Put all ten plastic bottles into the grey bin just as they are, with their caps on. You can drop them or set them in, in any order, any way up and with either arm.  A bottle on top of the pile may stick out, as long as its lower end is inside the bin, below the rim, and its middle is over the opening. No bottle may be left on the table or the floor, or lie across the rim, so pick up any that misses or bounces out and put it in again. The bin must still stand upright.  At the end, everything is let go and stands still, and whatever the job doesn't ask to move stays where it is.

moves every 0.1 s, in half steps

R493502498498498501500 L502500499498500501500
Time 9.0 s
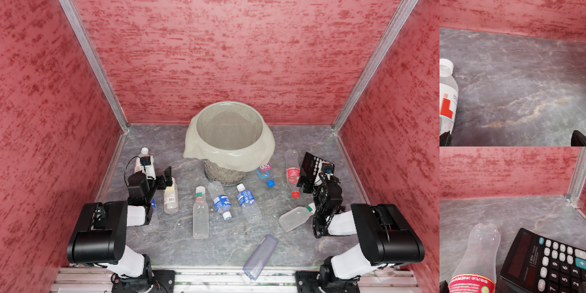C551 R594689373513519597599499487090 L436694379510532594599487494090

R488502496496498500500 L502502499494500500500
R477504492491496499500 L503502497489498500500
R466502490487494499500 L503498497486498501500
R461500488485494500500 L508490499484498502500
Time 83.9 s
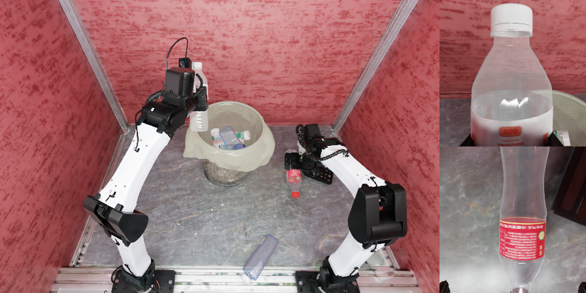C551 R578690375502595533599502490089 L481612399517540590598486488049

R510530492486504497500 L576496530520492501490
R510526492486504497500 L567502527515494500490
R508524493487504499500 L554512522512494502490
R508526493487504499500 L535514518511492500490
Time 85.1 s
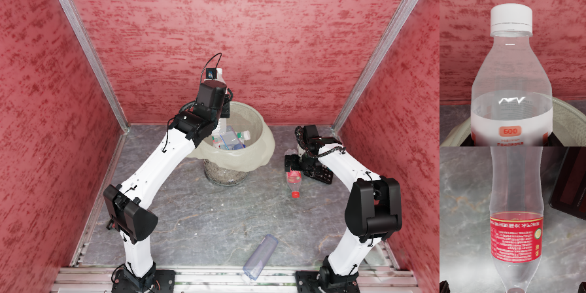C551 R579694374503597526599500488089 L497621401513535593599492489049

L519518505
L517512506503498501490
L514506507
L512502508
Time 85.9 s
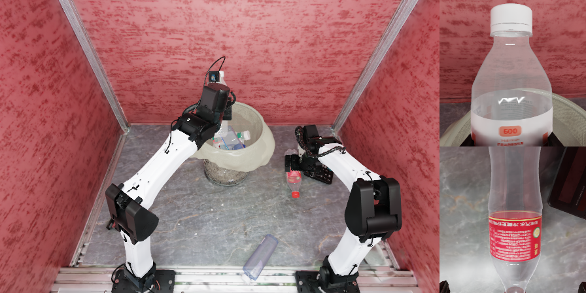C551 R579694374504597525599500487089 L498623401512536593599493490049

L510502509
L507498506
L501494504
L500490500
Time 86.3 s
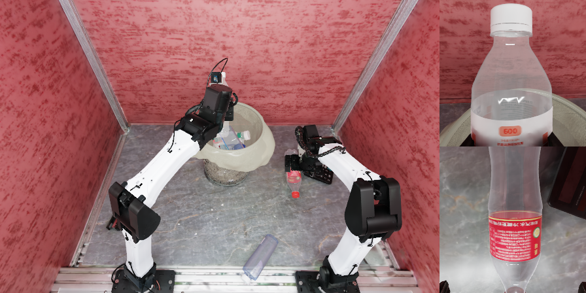C551 R579694374504597525599500487089 L500624402512536593599493490049

L500490500
L497492499
L499494498
L499496498
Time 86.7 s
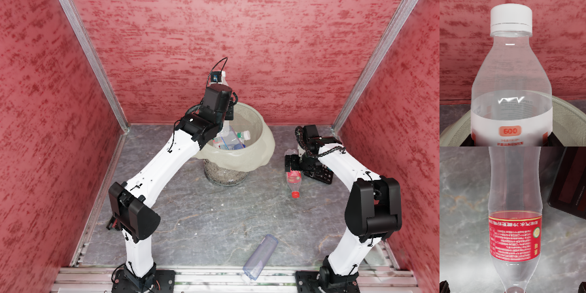C551 R579694374504597525599500487089 L500623402512535593599493490049

L499496498
L499496498
L499496498
hold
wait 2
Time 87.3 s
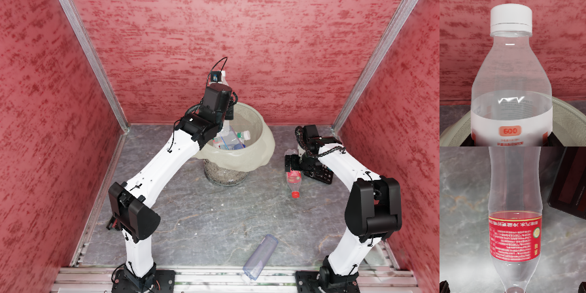C551 R579694374504597525599500487089 L500623402512535593599493490049

R501516508 L499498498500500500540
R501532514503502501500 L499500498500500500540
R504554520 L500494485498502501534
R504570520 L500490472
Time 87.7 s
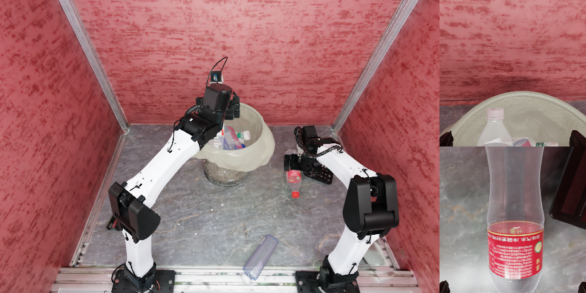C551 R580698377504596527599500487089 L500623402512535593599493490089

R501578514 L503484443495506504500
R501574513 L502480418490508508500
R499550509 L494482425492506507500
R500536506 L490496420487506511500
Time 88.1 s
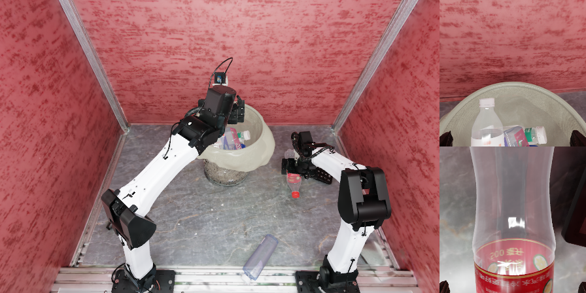C551 R580708380504596526599500486089 L503617392517535592599493485089

R500532504 L490514420484506515500
R500536500 L495530412479508519500
R500538494 L499538404478510520500
R499534492 L497540400478510520500
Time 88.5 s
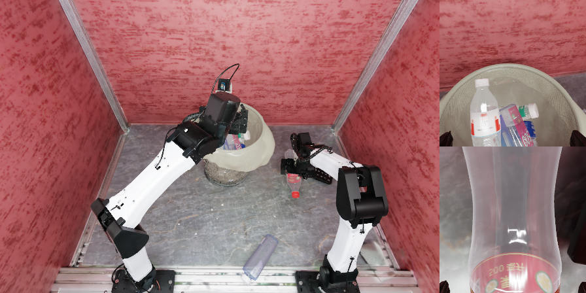C551 R580711382504596528599500486089 L505618379521541589598497479089

R499530492 L491542402478510520500
R498524490 L487538423481506516500
R499522487496500500460 L488546427481506516500
R499522486496500500460 L490554425479506517500
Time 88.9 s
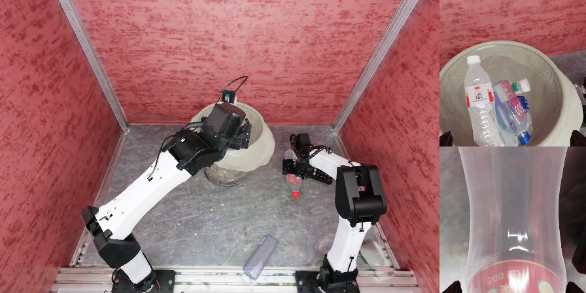C551 R580712383504596529599500486066 L507620367524549584596500473089

R500522485496500500460 L496564413476510520500
R500522485496498500460 L494552429481508516500
R500522485496498500460 L491556435481506516500
R500522485494500500460 L493562434481506516500
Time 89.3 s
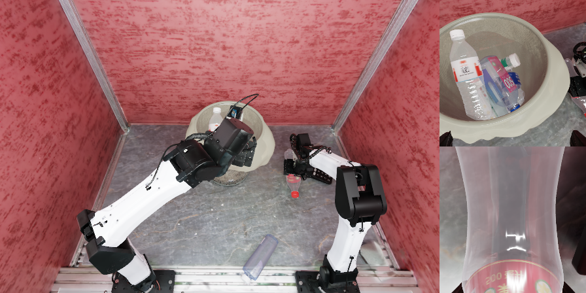C551 R580713383504596529599500486060 L509626356526557578594502467089

R500522485 L498572425477508518500
R499522486 L497562437481508516500
R496510484 L496564441480506514500
R494496485 L498568441480506514500
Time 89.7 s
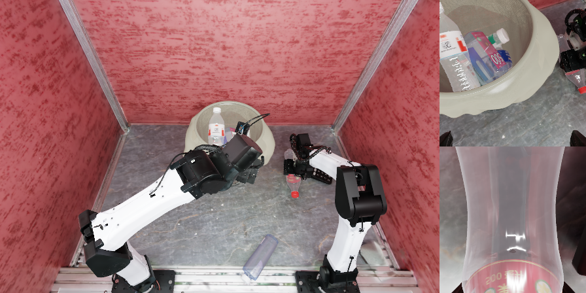C551 R580713383504596529599500486060 L512634346527564572592504462089

R492486484 L501576433478508515500
R492484484 L501566442482508514500
R486460486498498501490 L499568442479508513500
R481436490 L499568442479508513500
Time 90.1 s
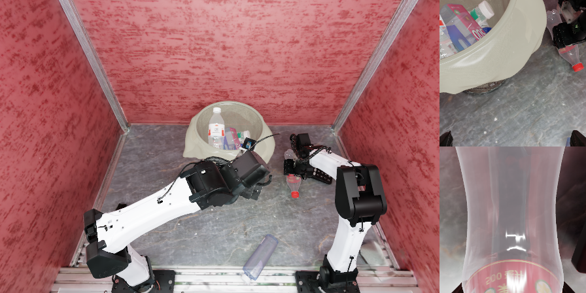C551 R581712382504596528599500486060 L516643338528571565590505457089

R476412494503498503490 L502578435477508513500
R476414499505498502490 L496562448482506514500
R469398504515496505490 L495562450482506514500
R465390505519496505490 L495566450482506514500
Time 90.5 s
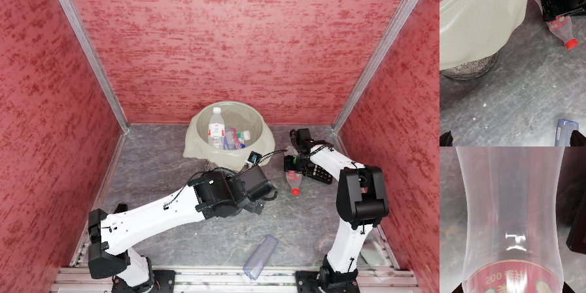C551 R578705382503596528599500486060 L519650330529576559588504452089

R462380507522494506490 L499582442479508517500
R467396509520496507490 L497568454482506516500
R467394509522496506490 L499562460484504515500
R465394503523496508490 L499568460484504515500
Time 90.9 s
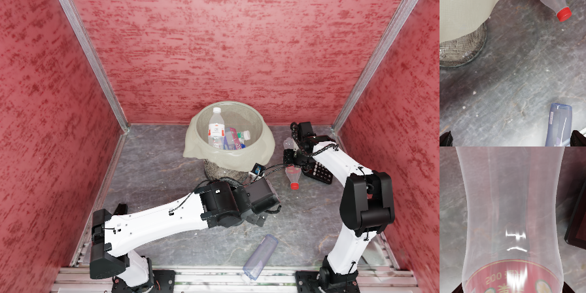C551 R575694384502593536599503488060 L520656324529580553586503449089

R458380504525494509490 L500582451481506518500
R463386504525494509490 L499576460483506517500
R465380503528494511490 L500570461485504517500
R463382499526494511490 L500566461484504515500
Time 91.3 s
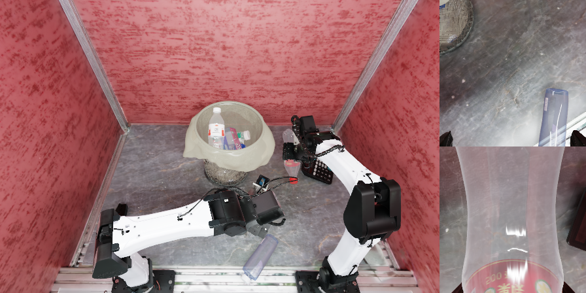C551 R572682385499590544599506490060 L522663317528584547584503446089

R459374499529492512490 L500572457485506517500
R463386499526492511490 L497566465487504516500
R464382495528492511490 L495566465487504516500
R465380492528492511490 L497562465486504514500
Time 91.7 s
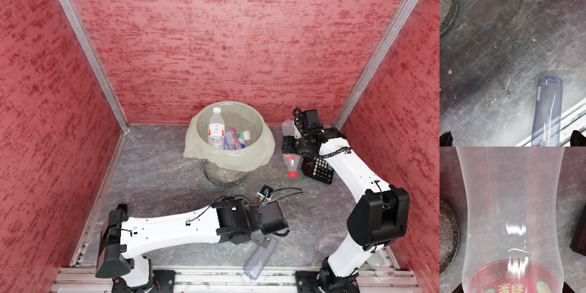C551 R568671386495585553599510493060 L524669312527587542582502443089

R460370492530492512490 L497566460484504515500
R465382492529492512490 L493560466487504516500
R465380492530494512490 L492560469489504515500
R464378491530492512490 L490560470489504515500
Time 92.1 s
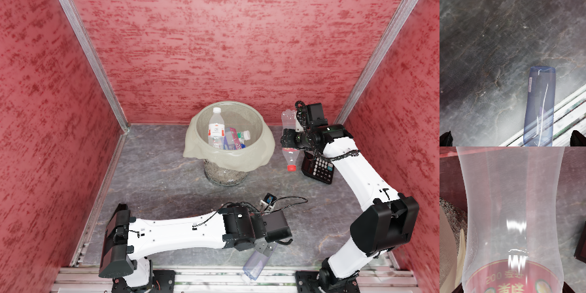C551 R565659387491579561599514497060 L526674308526589537580501441089

R460368492535492512490 L492562464487504516500
R466380490532494511490 L490558470489502515500
R468376489533494513490 L489556472489502515500
R465370492536494514490 L487556473489502515500
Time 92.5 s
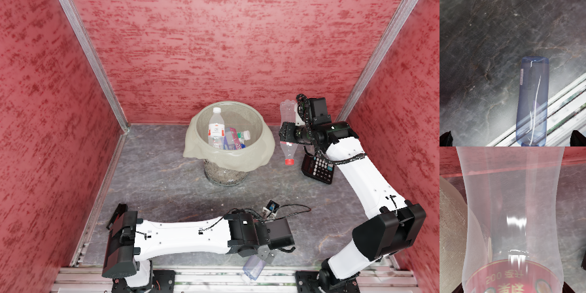C551 R561648387487572568599517501060 L528678304526591533579500439089

R462360496539494512490 L488556470490504517500
R467374494537494511490 L485554474491504516500
R465368494539494512490 L483552474491504516500
R464364497540494514490 L482552477491502516500
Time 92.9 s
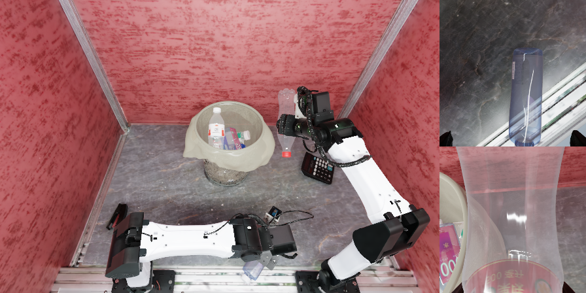C551 R556638388483564575598520505060 L529682300525592530578499437089

R457354500545494515490 L483552474491502516500
R462370498539494512490 L482550477491502516500
R459376499539496512490 L480548478491502516500
R456380502539496512490 L479546480493502516500
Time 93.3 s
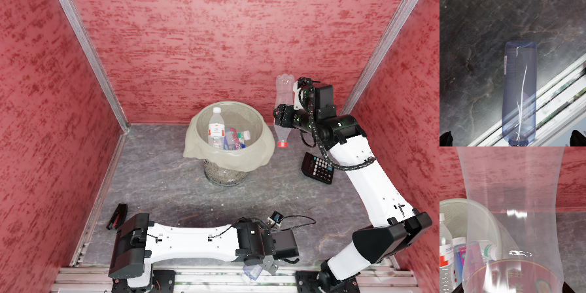C551 R551625389479552583597523511060 L530685297525593527577498436089

R445372507542494514490 L481550479491502516500
R454390508537494513490 L478548483493502516500
R445406513535496512490 L478546483494502517500
R435418515532496511490 L476544484494502517500
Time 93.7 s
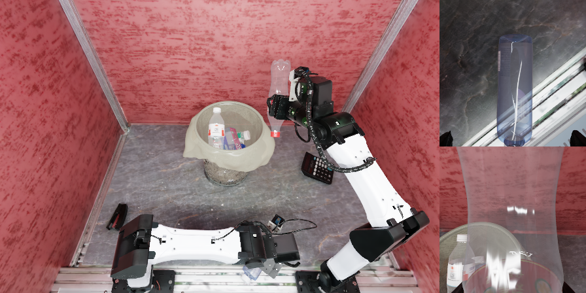C551 R543614391475540588596524517060 L531687295524594525576497436089

R419412519537494511490 L478544483493502516500
R436418512532494511490 L479540485493502516500
R440436511530496510490 L478540487495502515500
R435450511526498507490 L477540485496502517500
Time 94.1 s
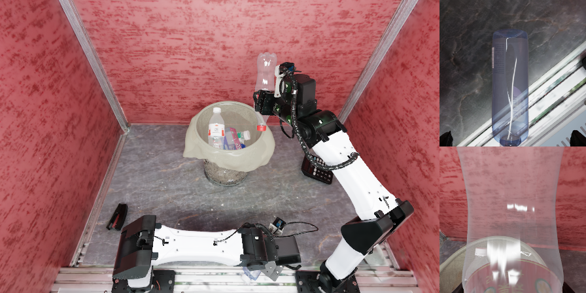C551 R532611395471532590595524522060 L532689294524594523576497435089

R419462513526496505490 L475542486496502517500
R433466509523496504490 L474540489494500517500
R449476507520498503490 L473538491496500517500
R467474502519498503490 L473536491496500517500
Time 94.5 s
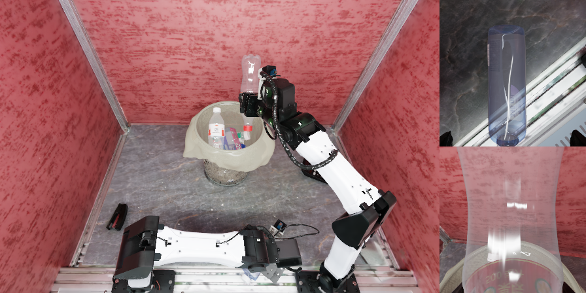C551 R522614397469529591594522525060 L532690293524595522575497434089

R468480500518498502490 L473534491496500517500
R467490498513496499490 L474534493495500515500
R468496500510496498490 L474534493495500515500
R476488499510498498490 L472532494497500514500
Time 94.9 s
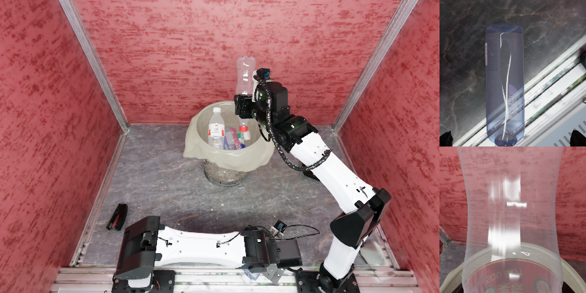C551 R518617398469528591594521526060 L533691292524595522575496434089

R481486497511498500490 L470532495498500516500
R483486494511498500490 L470532495498500516500
R482486492509496501490 L474526495497500514500
R482484492509496501490 L480518497498500512500
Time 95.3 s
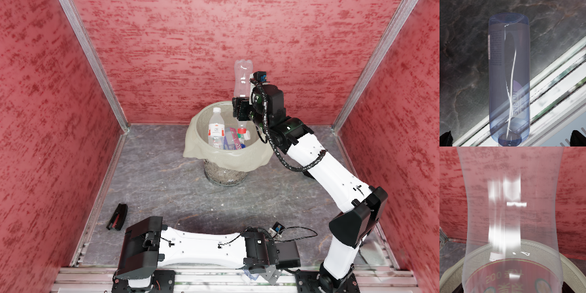C551 R517620399470528591595520526060 L530694292520596521576499435089

R482484492509496501490 L487510499498500507500
R482488492509496501490 L491504499
R484486491509496501490 L496502500
R486480493509496501490
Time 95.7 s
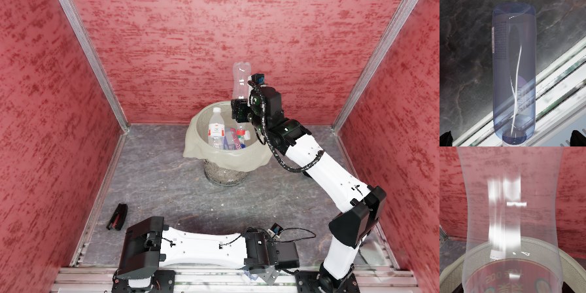C551 R516622399469529591595519526060 L529695291517596520576500435089

R488472492510496503490
R488470492510496503490
R488470492510496503490
R488470492510496503490
R490472491510498503490
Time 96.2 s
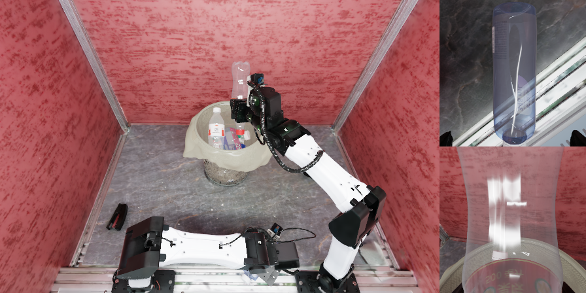C551 R515621399468527591594519527060 L529695291517596520576500435089

R493476494507498502490
R500480496
R503484497
R506486498
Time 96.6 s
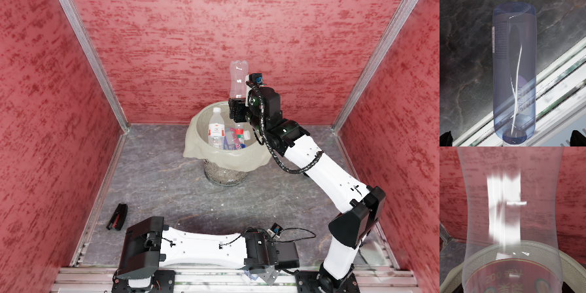C551 R514620398468526591594518528060 L529695291517596520576500435089

R506486498
R503486497
R503486497
R504488499
R504492499
R504496499
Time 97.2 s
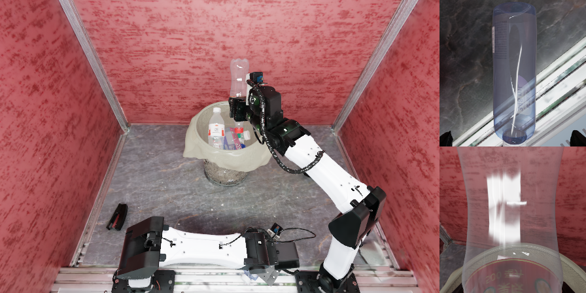C551 R514618398468525591594518528060 L529695291517596520576500435089

hold
hold
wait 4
R501500497500500500532 L505516502
R501500497500500500532 L509534505500498500500
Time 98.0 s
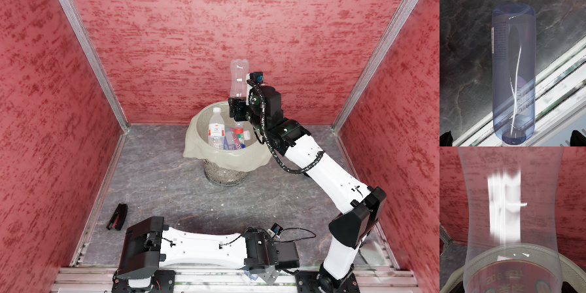C551 R514618398468525591594518529076 L529695291518596520576500435089

R505496491500500500526 L513556510
R507496486 L514576514501496502500
R516494481497498499500 L515578516
R525496477494498496500 L518572519
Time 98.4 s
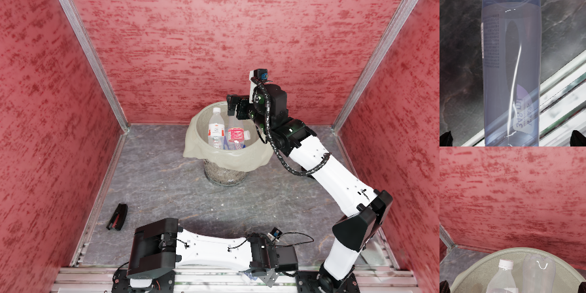C551 R516613395467521592594519529089 L530706292515597520576502435089

R538502476491496493500 L519558521
R544512476488492492500 L518550519
R554520479486492491500 L515540516
R556530478484490491500 L510534513
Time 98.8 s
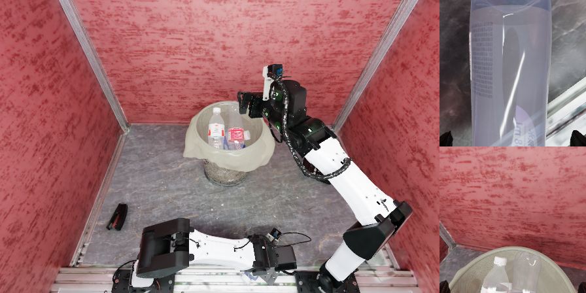C551 R525607391466522592593519530089 L532713294517596521577500436089

R551536476484488491500 L507526512502502499460
R547542477482488492500 L504520511501502502460
R542546477482488492500 L501516508501502502460
R541546478484488491500 L499512509501502502460
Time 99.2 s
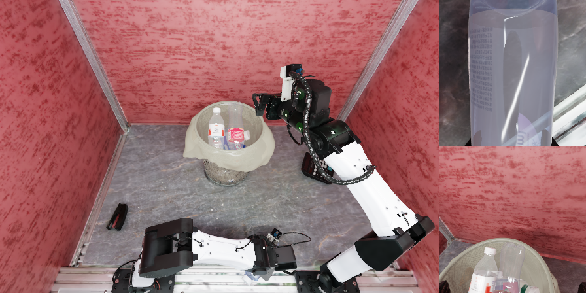C551 R535606386465525590593519531089 L533714294518596521577500436043

R539548478484488491500 L496492506501502502460
R537546479484488493500 L495474504501502502460
R536544482484488493500 L492444507503500501460
R534546482485488495500 L494416511506500498490
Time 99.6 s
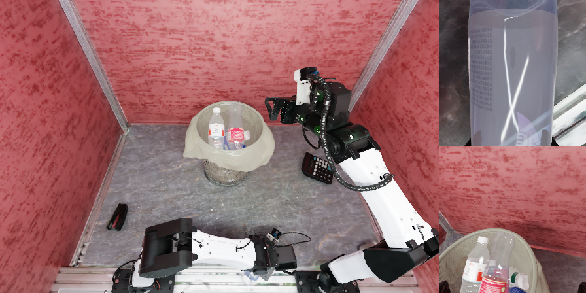C551 R544606382463527589593519533089 L532713294515597521577501436043

R517544489485490495500 L498418512504500494490
R513544490485490495500 L498410527509500490490
R514542492485490495500 L492410540513498489490
R517542495488492496500 L490418545515496490490
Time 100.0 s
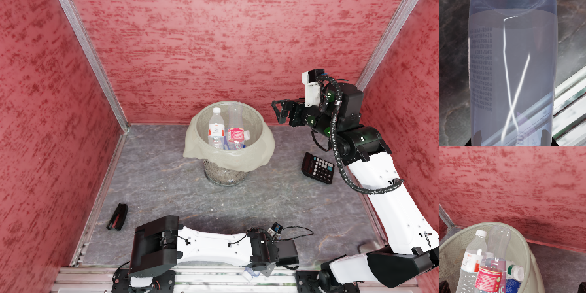C551 R549607380461529587592519534089 L532703296519596522578499437043

R519540493488492496500 L492410555518496486490
R516540492488492496500 L495404558519496484490
R515538494488492496500 L494406561521498483490
R517540493486492497500 L491400564523498482490
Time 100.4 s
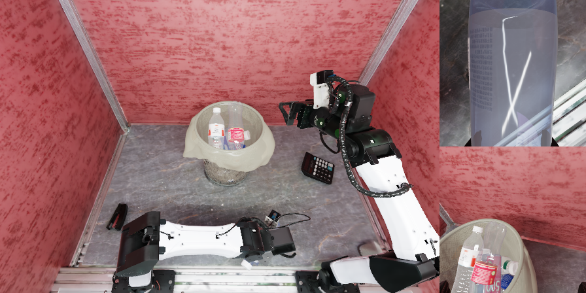C551 R553607378461530587592519535089 L531692303525592529579498439043

R515542494486492497500 L489400565523498482490
R515542494486492497500 L488398567523496482490
R512542493486492497500 L487396570525496482490
R512540493488492498500 L486394568525496482490
